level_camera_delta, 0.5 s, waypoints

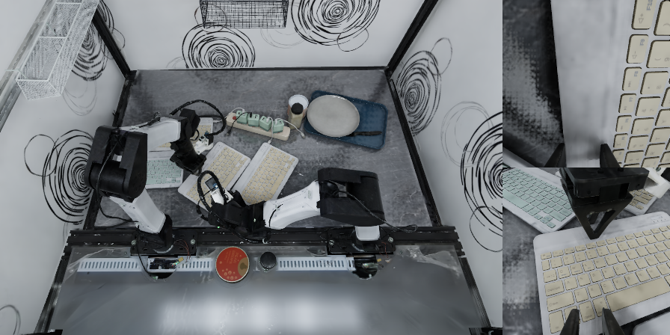R -119 793 302, -54 53 65, 77 0 64, 21. L -204 832 410, 7 99 -10, 84 -11 -53, 27. Camera 854, -1 89 45, 100 1 0

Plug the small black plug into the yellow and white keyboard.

R500500500500500500501 L516506524503496497488
